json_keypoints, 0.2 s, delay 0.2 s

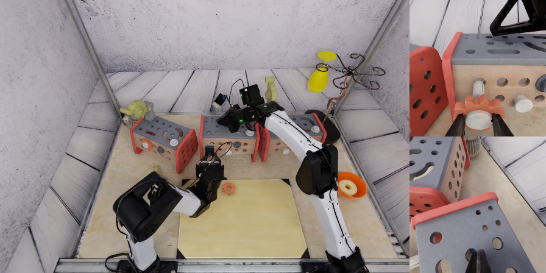R 518 53 184, 34 71 -61, 91 -42 1, 0. L 384 92 128, 98 -4 -18, -4 -100 1, 26. Camera -125 94 848, 65 2 -76, 1 -100 -2
{"right": {"points": [477.4, -32.5, 257.4, 508.9, 57.4, 183.7, 527.0, 48.9, 183.9]}, "left": {"points": [266.4, 97.0, 149.1, 383.5, 68.8, 128.2, 385.4, 115.0, 127.8]}}

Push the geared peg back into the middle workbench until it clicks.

{"right": {"points": [476.6, -33.7, 257.3, 507.8, 56.3, 183.6, 525.9, 47.8, 183.7]}, "left": {"points": [266.8, 97.0, 148.8, 384.0, 76.1, 127.5, 385.5, 105.4, 127.1]}}
